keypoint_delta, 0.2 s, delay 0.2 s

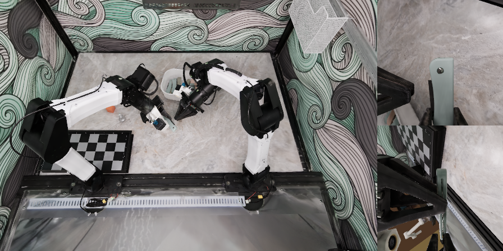R -32 684 396, -69 54 -49, 57 82 10, 6. L -78 707 400, 63 77 -10, -69 49 -54, 22. Camera 847, 1 88 47, 100 -1 0

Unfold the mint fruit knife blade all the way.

R500503499503503498498495496 L500501500515488511485510488
